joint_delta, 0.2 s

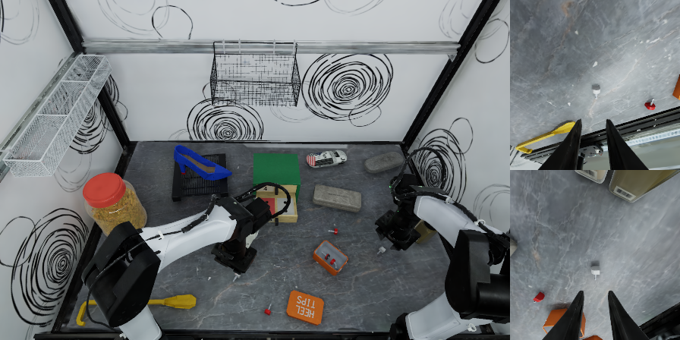R joints -7 91 58 -54 3 48, 274 -344 70, 5 -7 -100, -81 -59 0, 34. L joints -46 96 67 -65 0 -15, 193 108 86, -5 5 -100, -52 -86 -2, 34. Camera -117 58 861, 64 -1 -76, 0 -100 1

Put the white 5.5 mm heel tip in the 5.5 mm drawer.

R500500500500500500501 L502509509488511499501
